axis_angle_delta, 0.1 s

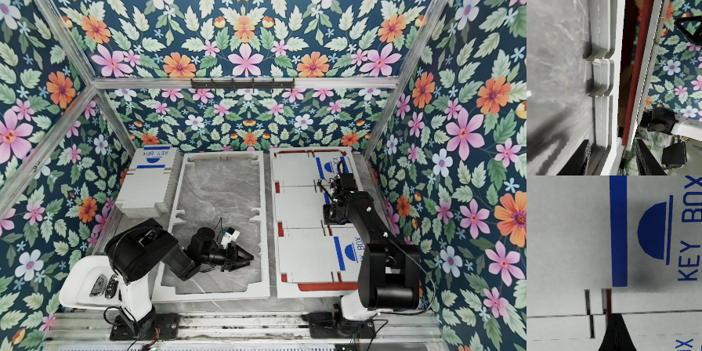R 325 -320 104, 28 -2 -96, -1 -100 2, 0. L 196 -10 44, -1 -94 -33, 7 -33 94, 43. Camera -107 -62 916, 62 0 -79, -1 -100 0

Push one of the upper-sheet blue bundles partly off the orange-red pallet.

right position: -2.8 -3.3 0.5; rotation: 0.26 0.54 0.80 2.0
left position: 1.0 -1.8 2.2; rotation: -0.90 -0.43 0.06 5.9
